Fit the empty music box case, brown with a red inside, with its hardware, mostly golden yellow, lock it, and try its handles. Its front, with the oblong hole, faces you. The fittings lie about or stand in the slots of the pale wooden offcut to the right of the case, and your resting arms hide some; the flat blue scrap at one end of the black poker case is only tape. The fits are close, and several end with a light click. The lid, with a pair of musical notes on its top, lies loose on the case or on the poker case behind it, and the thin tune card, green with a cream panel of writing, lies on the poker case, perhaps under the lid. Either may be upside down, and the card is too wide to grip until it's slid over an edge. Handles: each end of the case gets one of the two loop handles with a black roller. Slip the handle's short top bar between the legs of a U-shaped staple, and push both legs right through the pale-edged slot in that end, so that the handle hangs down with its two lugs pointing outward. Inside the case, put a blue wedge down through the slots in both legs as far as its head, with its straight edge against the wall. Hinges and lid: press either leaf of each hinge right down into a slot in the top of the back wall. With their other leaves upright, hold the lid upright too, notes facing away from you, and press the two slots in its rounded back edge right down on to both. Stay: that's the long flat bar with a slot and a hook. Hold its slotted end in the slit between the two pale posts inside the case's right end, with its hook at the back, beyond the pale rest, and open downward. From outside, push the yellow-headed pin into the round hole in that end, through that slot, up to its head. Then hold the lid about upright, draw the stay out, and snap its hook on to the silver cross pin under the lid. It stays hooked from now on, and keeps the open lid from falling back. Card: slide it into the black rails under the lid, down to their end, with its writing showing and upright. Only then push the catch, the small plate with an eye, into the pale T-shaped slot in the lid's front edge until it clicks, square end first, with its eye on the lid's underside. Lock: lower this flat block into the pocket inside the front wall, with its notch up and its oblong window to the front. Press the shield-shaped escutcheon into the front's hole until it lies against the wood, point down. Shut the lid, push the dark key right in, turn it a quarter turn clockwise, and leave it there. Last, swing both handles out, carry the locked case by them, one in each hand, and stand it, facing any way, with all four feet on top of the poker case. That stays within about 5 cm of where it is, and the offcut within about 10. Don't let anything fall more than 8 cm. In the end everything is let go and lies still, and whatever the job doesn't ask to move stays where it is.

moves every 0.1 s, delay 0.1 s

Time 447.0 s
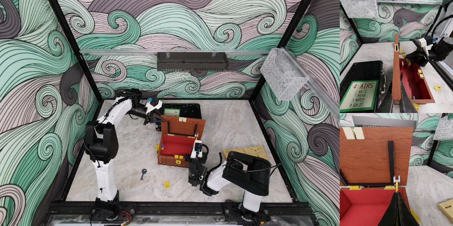C549 R535682356514501599599500486003 L496661375593533486485499401012

hold
L499497500
L499496500
L499496499
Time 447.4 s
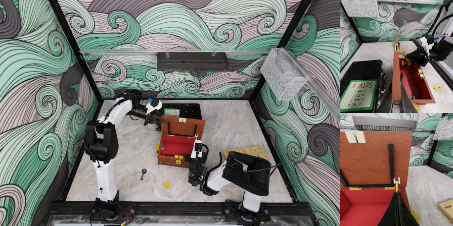C549 R535682356514501599599500486003 L496662375593533486486498401012

L499496499
L499496499
L499496499
L499496499
L499496499
L500496500
L500497500
L500497500
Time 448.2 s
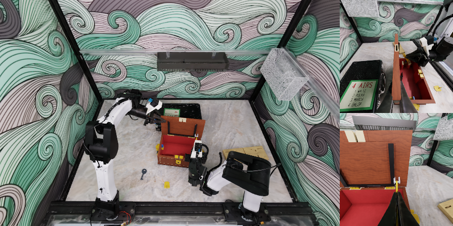C549 R535682356514501599599500486003 L496662375593533486486498401012

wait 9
L500502501
L500503502500500502490
L500505502
L501507502
L501510502
L501512502
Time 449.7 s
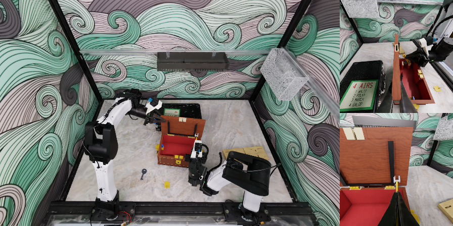C549 R535682356514501599599500486003 L496661375594533486486499401012

L501514501
L501515501500500503490
L501514501
L501511501
